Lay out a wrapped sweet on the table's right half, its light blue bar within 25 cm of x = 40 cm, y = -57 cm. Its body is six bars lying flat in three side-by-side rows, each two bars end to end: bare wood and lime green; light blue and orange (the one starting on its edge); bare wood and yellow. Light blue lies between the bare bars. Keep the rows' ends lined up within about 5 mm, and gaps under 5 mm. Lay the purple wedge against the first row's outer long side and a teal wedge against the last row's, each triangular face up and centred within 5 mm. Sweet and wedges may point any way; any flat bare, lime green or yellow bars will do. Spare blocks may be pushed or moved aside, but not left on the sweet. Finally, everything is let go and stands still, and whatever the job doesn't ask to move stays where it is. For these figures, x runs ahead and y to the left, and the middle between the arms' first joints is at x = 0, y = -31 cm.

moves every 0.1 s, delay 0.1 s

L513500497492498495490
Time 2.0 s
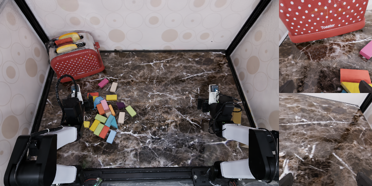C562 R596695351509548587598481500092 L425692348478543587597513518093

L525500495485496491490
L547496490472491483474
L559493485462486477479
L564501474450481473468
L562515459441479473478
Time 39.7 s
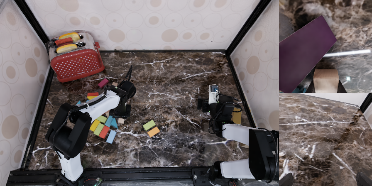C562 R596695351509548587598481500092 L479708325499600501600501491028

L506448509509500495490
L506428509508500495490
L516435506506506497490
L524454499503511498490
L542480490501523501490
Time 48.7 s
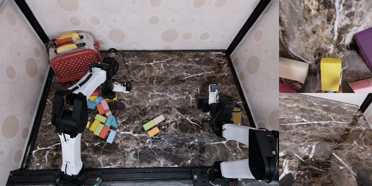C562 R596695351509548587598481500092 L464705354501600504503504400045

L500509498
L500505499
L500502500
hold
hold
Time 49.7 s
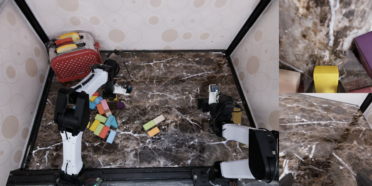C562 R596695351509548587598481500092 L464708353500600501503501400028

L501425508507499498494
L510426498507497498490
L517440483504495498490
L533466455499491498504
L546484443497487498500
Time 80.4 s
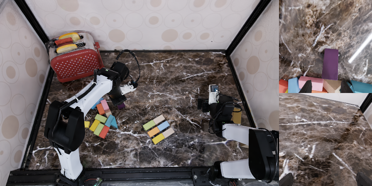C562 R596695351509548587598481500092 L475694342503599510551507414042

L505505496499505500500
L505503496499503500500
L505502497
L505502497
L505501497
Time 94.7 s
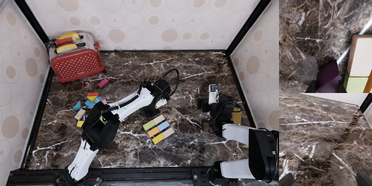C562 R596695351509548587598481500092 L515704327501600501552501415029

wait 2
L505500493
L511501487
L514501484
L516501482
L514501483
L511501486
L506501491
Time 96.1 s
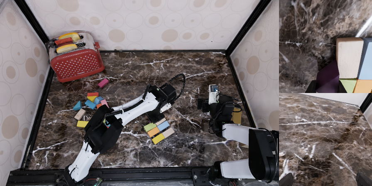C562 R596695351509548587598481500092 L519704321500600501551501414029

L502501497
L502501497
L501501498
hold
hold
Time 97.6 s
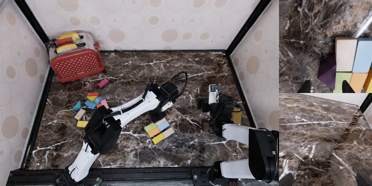C562 R596695351509548587598481500092 L520698321502600502553501415045

L428478517504491498500
L420485521505490498500
L423486524507491496500
L428486524509492496500
L429486525510493496500
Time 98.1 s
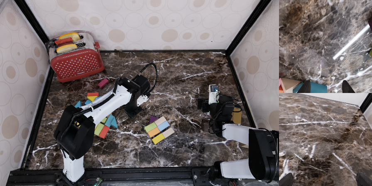C562 R596695351509548587598481500092 L489695325499600501567501426045

L428487525510494497500
L426488525509494498500
L425489524509494499500
L424490524509494499500
L424490522509495500500
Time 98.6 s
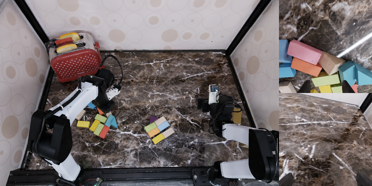C562 R596695351509548587598481500092 L457695331500600504579503438045

L423489522509495500500
L427491521509496501500
L429493520508496501500
L453498517505499501500
L474502514502502500500
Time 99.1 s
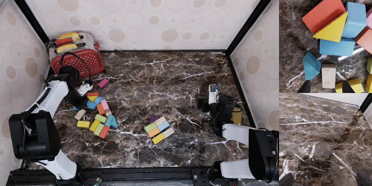C562 R596695351509548587598481500092 L425696336498600508587506452045

L492500512502504500500
L499496510503505500500
L499492510504503500500
L499491510505503500500
L499491510505502500500
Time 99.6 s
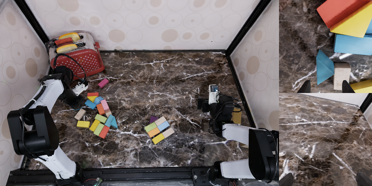C562 R596695351509548587598481500092 L421698337498600506587505451045

L499491509504502500500
L499492509504502500500
L499493506503501500500
L500497502
L501498500
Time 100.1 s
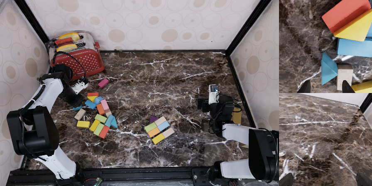C562 R596695351509548587598481500092 L420696339497600509586507449045

L501498500
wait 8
L500506499498500499500
L501514499496501499500
L501520497494501499500
L501526496492501499500
L501527495491501499500
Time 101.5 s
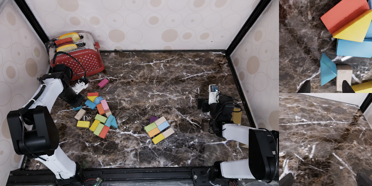C562 R596695351509548587598481500092 L421698339498600508586505449045

L501525495492501499500
L500518497494501499500
L500513498496500499500
L500512498496500499500
L501511498496501499500
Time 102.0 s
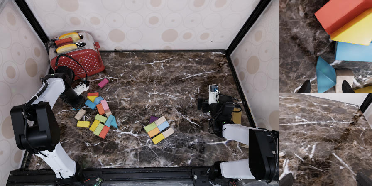C562 R596695351509548587598481500092 L421701338499600504586503449045

L501511498496501500500
L500511499496501500500
L500510498497500500500
L499506498
hold
hold
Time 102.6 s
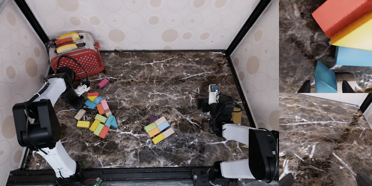C562 R596695351509548587598481500092 L421704338500600501586501448045

hold
hold
L500501498499500500475
L500501498499500500475
L499487502504500501486
L499473505509500501493
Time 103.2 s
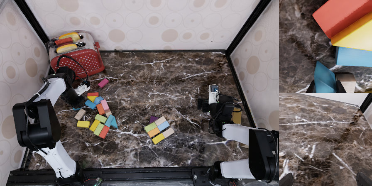C562 R596695351509548587598481500092 L421704339500600502586501448027

L499460506509500501493
L499448506508500501494
L513453499505502501504
L526464490502504500490
L550478473500506500490
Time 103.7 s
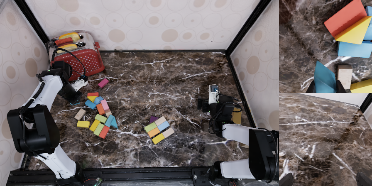C562 R596695351509548587598481500092 L422693341499600509585506448027

L567486464499506499504
L574492458498506499500
L573493460499504499500
L570494463500502499500
L570494463500501499500
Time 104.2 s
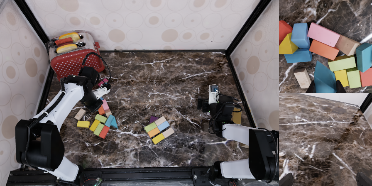C562 R596695351509548587598481500092 L451690329501600507575504434027

L570493463501501499500
L570493464501500499490
L569494463500500499490
L568493466500499499504
L571494469500499499500
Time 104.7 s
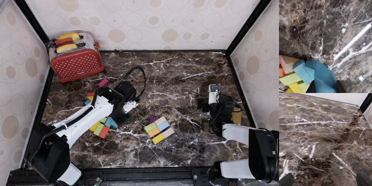C562 R596695351509548587598481500092 L484689313504600505565502424027

L573496471500500499500
L572497469500500499500
L572496468500501499500
L571495468500501499500
L571495468499502500500
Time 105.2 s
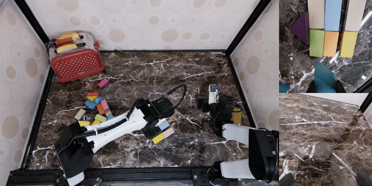C562 R596695351509548587598481500092 L516689299506600505556500417027

L561506471498501502500
L551517474498501503500
L524531483497498506500
L507539491497497508500
L497532497498496506500
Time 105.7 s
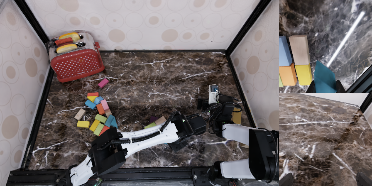C562 R596695351509548587598481500092 L540696289505600502550500413027

L497525501499496504490
L498515501500497502504
L500508502
L499505502
L498504501
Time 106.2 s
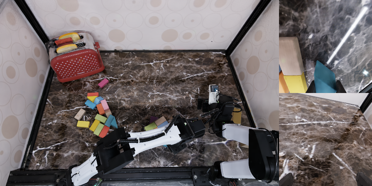C562 R596695351509548587598481500092 L540702288501600501550500414027

L497504501
L497505501500497501500
L498504501
L498503501
hold
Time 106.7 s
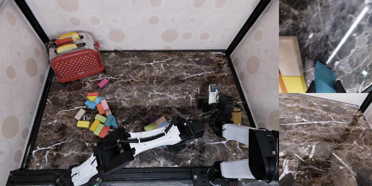C562 R596695351509548587598481500092 L540703288501600501552500414027

hold
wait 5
L498500505
L495501511
L493501515
L492501517
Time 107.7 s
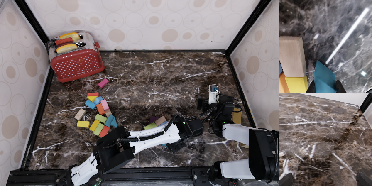C562 R596695351509548587598481500092 L538704290501600501554500416027

L494500515500502500490
L494500513501503500490
L494499512501503500504
L495500511501503500500
L495500509501503501500
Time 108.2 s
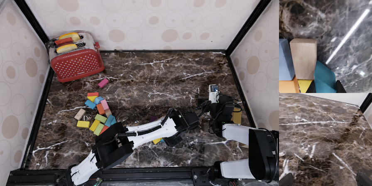C562 R596695351509548587598481500092 L537704294501600499555499416027

L495500508502502501490
L496499507
L496500507502502501504
L496500506
L497500506
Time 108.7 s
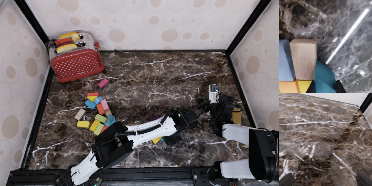C562 R596695351509548587598481500092 L536704295502600499554498416027

L497500506502501501490
L497500505
L498500504502500501504
L498500504
L499500502
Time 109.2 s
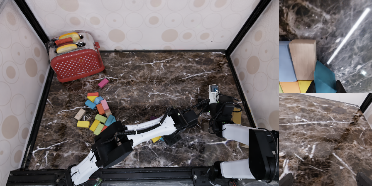C562 R596695351509548587598481500092 L535704297501600500553500415027

L500499499500500500490
L501499498
L501499497499500500504
L501500497
L501499497499500499490
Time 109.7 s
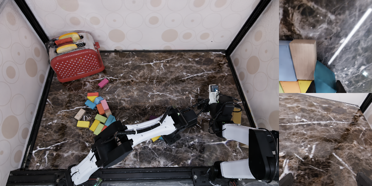C562 R596695351509548587598481500092 L535704297500600501553501415027

L501499497
L501500497499500499504
L501500498
L501499498
L501499498499500500518
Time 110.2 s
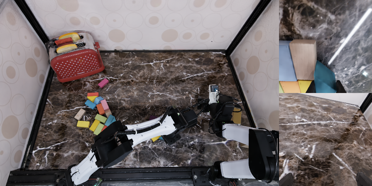C562 R596695351509548587598481500092 L535704297500600501553501415027

L501499498499500500518
L501499498499500499512
L501499498
L501499499
L503497500
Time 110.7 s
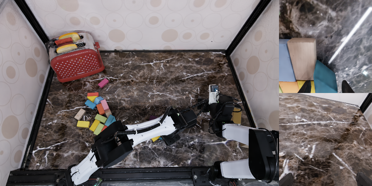C562 R596695351509548587598481500092 L534705297499600501553501415044

L506482501502500495500
L508468502504500492500
L509455502504500492500
L509443503503500493500
L496448507502502497527
L480460508500504501527
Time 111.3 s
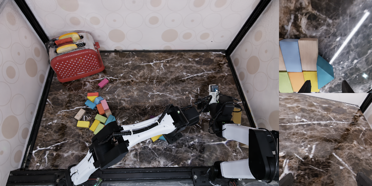C562 R596695351509548587598481500092 L537696298505600503553500415051

L466477508498505506536
L464486510497505507522
L474491506498504506512
L484493500499504504500
L493492497500503501500
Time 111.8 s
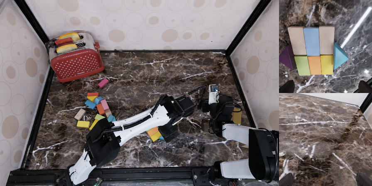C562 R596695351509548587598481500092 L529690302500600501551501414092

L495492498
L496492498
L497491498
L498491498
L498493499
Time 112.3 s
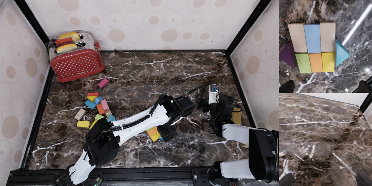C562 R596695351509548587598481500092 L528689302500600501549501413092

L498497499
hold
L499502500
hold
hold
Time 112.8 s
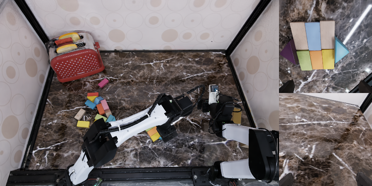C562 R596695351509548587598481500092 L527688302500600501549501413092

hold
hold
hold
hold
hold
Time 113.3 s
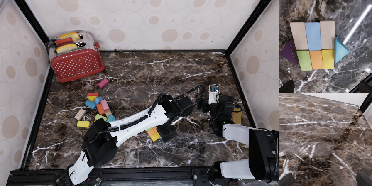C562 R596695351509548587598481500092 L527688302500600501549501413092

hold
hold
hold
hold
hold
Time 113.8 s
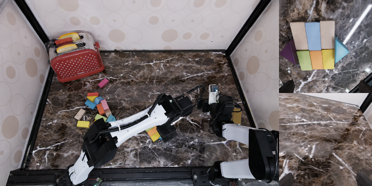C562 R596695351509548587598481500092 L527688302500600501549501413092

done
